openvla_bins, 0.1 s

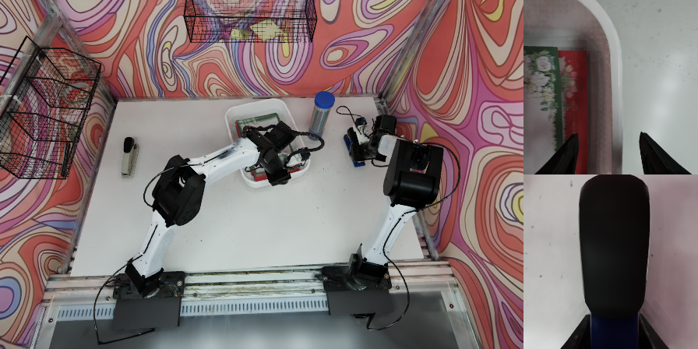R 355 -83 1060, -11 1 99, 98 -17 11, 38. L 68 4 947, 35 36 87, 29 84 -46, 51. Camera 900, 1 -49 -87

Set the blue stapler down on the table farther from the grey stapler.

128 128 128 128 128 128 56 128 128 128 128 128 128 140
